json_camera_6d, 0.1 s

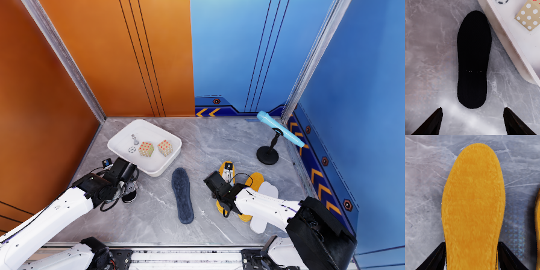R 100 235 777, 9 8 99, 99 12 -10, 58. L -326 211 703, -26 23 94, 86 -39 33, 76. Camera 788, -1 -65 -76
{"right": {"position": [0.100, 0.235, 0.777], "rotation": [0.128, -0.989, 0.069, 0.987, 0.121, -0.104], "gripper": 0.058}, "left": {"position": [-0.326, 0.211, 0.703], "rotation": [-0.440, -0.893, 0.092, 0.859, -0.389, 0.332], "gripper": 0.076}}

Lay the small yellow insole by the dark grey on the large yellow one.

{"right": {"position": [0.107, 0.249, 0.784], "rotation": [0.128, -0.989, 0.067, 0.984, 0.118, -0.134], "gripper": 0.017}, "left": {"position": [-0.326, 0.211, 0.703], "rotation": [-0.440, -0.894, 0.092, 0.859, -0.388, 0.333], "gripper": 0.076}}
